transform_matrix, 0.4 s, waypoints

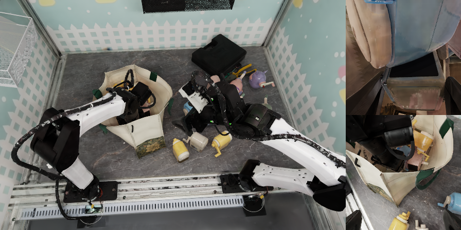R 188 -58 261, 43 69 -59, 78 -61 -15, 94. L 259 143 57, 16 9 -98, 41 -91 -2, 61. Camera -158 1 873, 49 -3 -87, -6 -100 0
right matrix: 0.463 0.777 0.427 0.188 0.390 -0.611 0.689 -0.058 0.796 -0.152 -0.586 0.261; gripper: 0.094
left matrix: 0.897 0.413 0.156 0.259 0.402 -0.911 0.095 0.143 0.181 -0.022 -0.983 0.057; gripper: 0.061

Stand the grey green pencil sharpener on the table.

right matrix: 0.462 0.777 0.428 0.188 0.389 -0.611 0.689 -0.058 0.797 -0.152 -0.585 0.261; gripper: 0.095
left matrix: 0.853 0.476 0.213 0.286 0.481 -0.876 0.034 0.141 0.203 0.073 -0.976 0.128; gripper: 0.020
